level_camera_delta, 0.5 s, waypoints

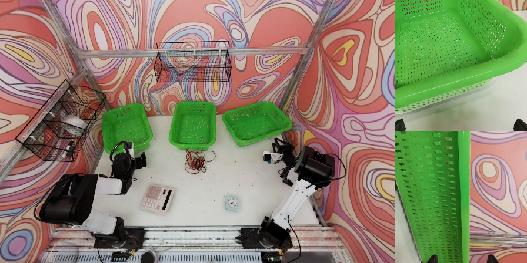R 396 756 551, -29 5 96, 0 -100 5, 41. L -364 770 498, -12 42 90, 99 8 10, 91. Camera 853, -3 76 65, 100 3 0

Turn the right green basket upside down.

R496506499498496499499
